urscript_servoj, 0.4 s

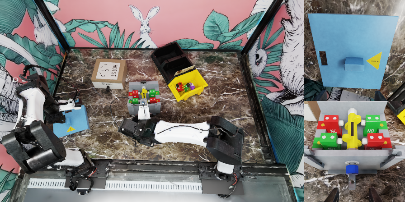R joints 74 106 72 -33 46 60, 232 47 107, 76 4 -65, 6 -100 0, 35. L joints 30 83 64 -68 -2 98, 218 434 119, 3 5 -100, -93 -35 -4, 59. Camera -97 6 875, 47 1 -88, 2 -100 0
servoj([1.2876, 1.8568, 1.2562, -0.5729, 0.7975, 1.0437]) # right
rq_move(160) # right
servoj([0.5279, 1.4537, 1.1231, -1.1796, -0.0406, 1.7100]) # left
rq_move(92) # left

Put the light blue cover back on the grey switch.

rq_move(158) # right
servoj([0.5278, 1.4749, 1.0998, -1.1787, -0.0175, 1.7211]) # left
rq_move(91) # left
